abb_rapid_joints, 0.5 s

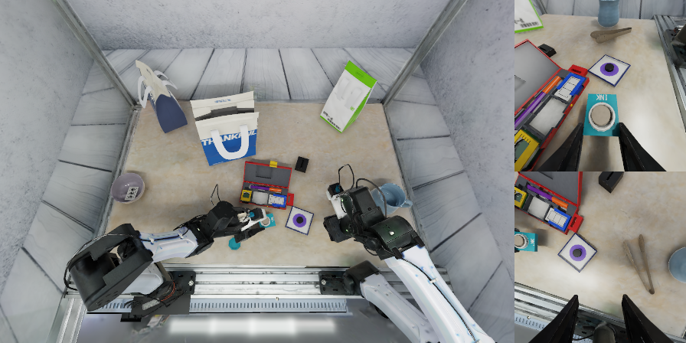R joints 24 50 47 -68 1 4, 165 -236 141, 32 12 -94, 32 -95 -1, 56. L joints -50 89 22 31 21 14, 185 -5 48, 22 -81 -54, -97 -26 -1, 44. Camera 0 0 850, 43 0 -90, 0 -100 0
T_ROB_R: MoveAbsJ [24.2,49.7,46.7,-67.5,1.3,4.3], vmax, fine, tool0;
T_ROB_R: g_MoveTo 56.2;
T_ROB_L: MoveAbsJ [-50.3,89.4,22.4,31.2,20.9,14.5], vmax, fine, tool0;
T_ROB_L: g_MoveTo 43.7;

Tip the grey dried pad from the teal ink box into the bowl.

T_ROB_R: MoveAbsJ [54.5,61.9,46.6,-60.8,13.1,42.9], vmax, fine, tool0;
T_ROB_R: g_MoveTo 56.9;
T_ROB_L: MoveAbsJ [-46.8,57.6,25.7,-14.9,-8.1,1.5], vmax, fine, tool0;
T_ROB_L: g_MoveTo 0.0;
